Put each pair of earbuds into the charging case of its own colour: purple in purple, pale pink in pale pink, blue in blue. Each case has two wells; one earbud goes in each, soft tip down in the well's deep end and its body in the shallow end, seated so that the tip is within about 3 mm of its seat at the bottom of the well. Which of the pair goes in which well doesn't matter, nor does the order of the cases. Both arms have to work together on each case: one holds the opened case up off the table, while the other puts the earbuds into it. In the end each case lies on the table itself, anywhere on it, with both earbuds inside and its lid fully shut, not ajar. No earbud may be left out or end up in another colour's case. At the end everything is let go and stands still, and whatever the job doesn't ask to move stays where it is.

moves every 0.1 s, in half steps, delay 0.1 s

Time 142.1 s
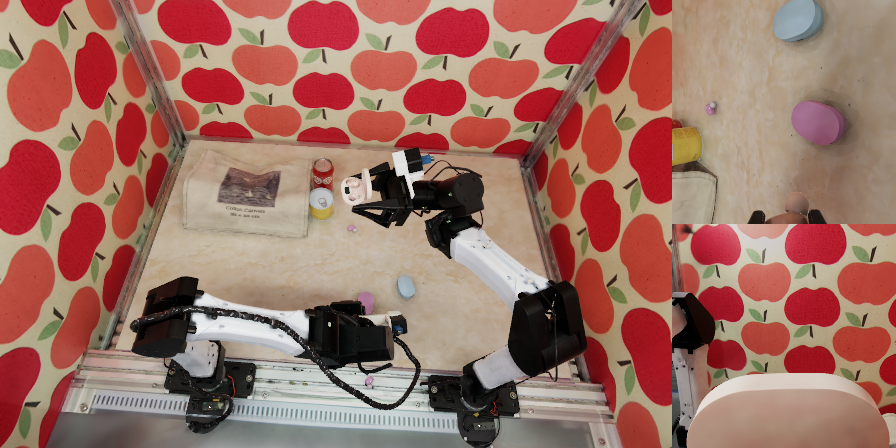C557 R506648362403486482482498598059 L517707331531569565510566425020

R496546536508508505490 L450382509538600600500
R496550494510508505490 L448384509538600598500
R497554448512508505490 L448386509536600596500
R495558428512510505490 L448386509536598596500
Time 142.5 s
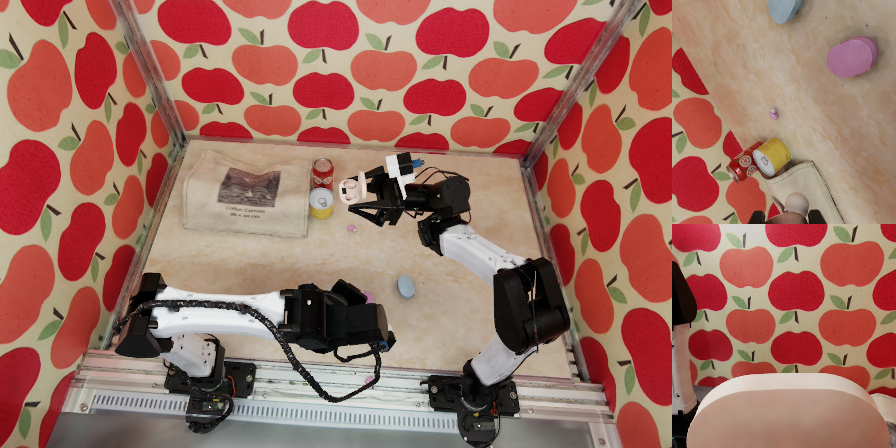C557 R505663368402487487487503599059 L513686332530571564441566454020

R492548410516510505490 L456384509533588580500
R492544410518510505490 L462386506530578568500
R495544416518508503490 L470410504523558549500
R495548420514508501490 L478432501516540533500
